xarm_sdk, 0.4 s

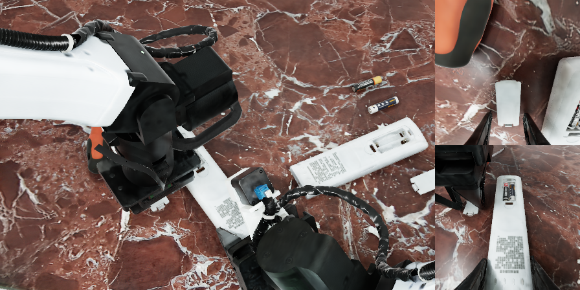R 168 20 19, 58 60 -55, 71 -70 -2, 49. L 189 135 17, 2 3 -100, 71 -70 -1, 36. Camera -107 -4 700, 49 10 -87, 19 -98 0
right.set_servo_cartesian([168.4, 20.2, 19.4, -177.7, -56.7, 43.5])
right.set_gripper_position(454)
left.set_servo_cartesian([189.1, 135.2, 17.5, -179.5, -1.9, 45.5])
left.set_gripper_position(329)

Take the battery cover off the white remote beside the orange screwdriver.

right.set_gripper_position(67)
left.set_servo_cartesian([198.1, 130.7, 66.8, -180.5, -0.7, 35.3])
left.set_gripper_position(328)
